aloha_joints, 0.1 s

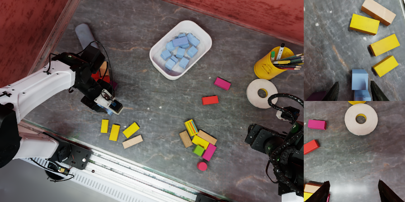R joints -1 68 48 -39 0 0, 294 -311 143, 51 -2 -86, -2 -100 1, 72. L joints -6 91 50 -56 27 99, 213 205 60, -16 -43 -89, -96 26 5, 46. Camera 125 13 786, 21 7 -97, 35 -94 1
[-0.108, 1.588, 0.881, -0.978, 0.463, 1.727, 0.51, -0.018, 1.187, 0.832, -0.679, -0.007, 0.005, 0.80]

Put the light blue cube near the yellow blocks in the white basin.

[-0.090, 1.556, 0.843, -0.975, 0.481, 1.782, 0.51, -0.018, 1.187, 0.832, -0.679, -0.007, 0.005, 0.80]
